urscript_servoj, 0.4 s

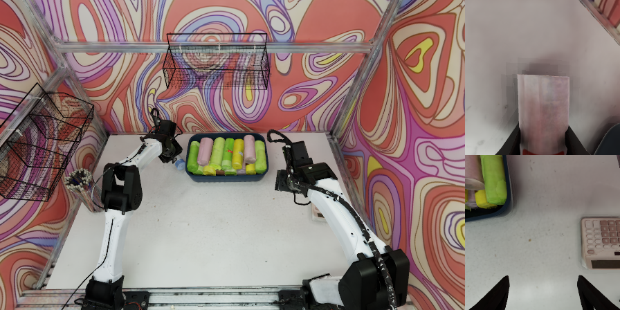R joints 14 77 70 -54 12 20, 323 -261 191, 48 -8 -87, -16 -99 1, 70. L joints -12 146 125 -41 -9 -48, 594 214 25, 48 5 -88, 57 -78 26, 34. Camera -119 -61 885, 63 0 -77, -1 -100 0
servoj([0.2460, 1.3504, 1.2138, -0.9509, 0.2064, 0.3525]) # right
rq_move(62) # right
servoj([-0.2053, 2.5447, 2.1838, -0.7191, -0.1489, -0.8326]) # left
rq_move(161) # left

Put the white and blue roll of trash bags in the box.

rq_move(61) # right
servoj([-0.1673, 2.2658, 2.0375, -0.7742, -0.0342, -0.6070]) # left
rq_move(255) # left
